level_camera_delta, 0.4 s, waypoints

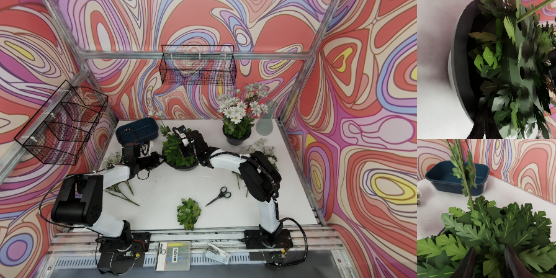R -129 707 564, -58 45 68, 75 -2 66, 31. L -222 767 504, 63 54 56, 67 -74 -4, 4. Camera 857, 1 77 64, 100 -1 0

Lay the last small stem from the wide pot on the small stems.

R463488512512491510501 L496519488490498502499
